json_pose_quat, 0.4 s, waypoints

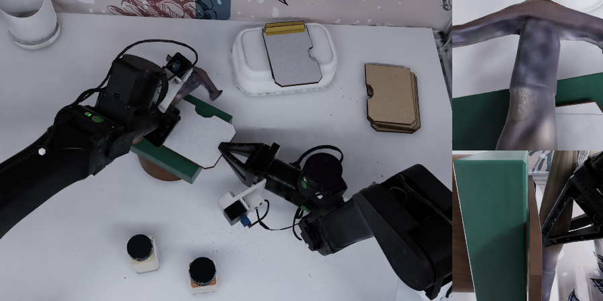R 351 -21 126, 50 87 -1, 1 1 100, 5. L 425 94 150, 66 -25 -71, -55 -80 -24, 31. Camera -12 4 833, 45 -3 -89, 1 -100 4
{"right": {"position": [0.351, -0.021, 0.126], "rotation": [0.180, 0.183, 0.688, 0.679], "gripper": 0.005}, "left": {"position": [0.425, 0.094, 0.150], "rotation": [0.003, 0.867, -0.318, 0.383], "gripper": 0.031}}

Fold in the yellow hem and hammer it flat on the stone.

{"right": {"gripper": 0.000}, "left": {"position": [0.428, 0.103, 0.192], "rotation": [-0.019, 0.834, -0.347, 0.430], "gripper": 0.001}}
